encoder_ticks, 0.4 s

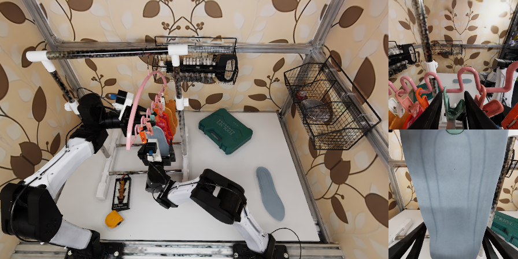R joints 63 126 71 71 63 -16, 358 84 224, 99 0 13, 0 -100 2, 91. L joints -10 86 71 14 77 0, 336 83 387, 6 -100 0, -100 -6 1, 40. Camera -120 -65 887, 64 1 -77, 1 -100 0
2770,3481,2853,2859,2762,1864,91,1934,3032,2855,2210,2919,2049,40

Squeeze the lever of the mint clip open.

2768,3481,2853,2860,2761,1865,81,1934,3032,2855,2208,2919,2049,40
